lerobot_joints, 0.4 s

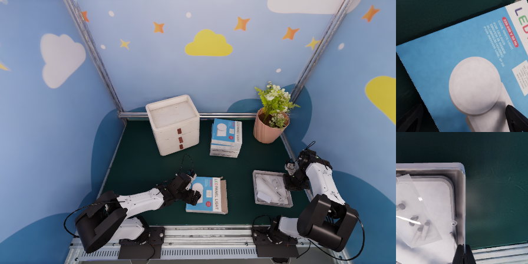R joints -27 76 56 -69 2 -19, 184 -404 109, 0 -3 -100, -13 -99 3, 2. L joints -47 74 25 -4 5 -22, 191 79 37, 35 -49 -80, -51 -82 27, 93. Camera -127 59 897, 65 -1 -76, 0 -100 1
{"right_j1.pos": -26.7, "right_j2.pos": 75.9, "right_j3.pos": 55.9, "right_j4.pos": -68.9, "right_j5.pos": 2.0, "right_j6.pos": -19.2, "right_grip.pos": 2, "left_j1.pos": -47.2, "left_j2.pos": 74.0, "left_j3.pos": 25.1, "left_j4.pos": -4.2, "left_j5.pos": 4.8, "left_j6.pos": -22.2, "left_grip.pos": 100}

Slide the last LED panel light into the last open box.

{"right_j1.pos": -5.3, "right_j2.pos": 69.0, "right_j3.pos": 52.1, "right_j4.pos": -73.7, "right_j5.pos": 4.1, "right_j6.pos": 6.6, "right_grip.pos": 0, "left_j1.pos": -47.4, "left_j2.pos": 75.3, "left_j3.pos": 24.2, "left_j4.pos": -8.2, "left_j5.pos": 3.4, "left_j6.pos": -21.6, "left_grip.pos": 100}
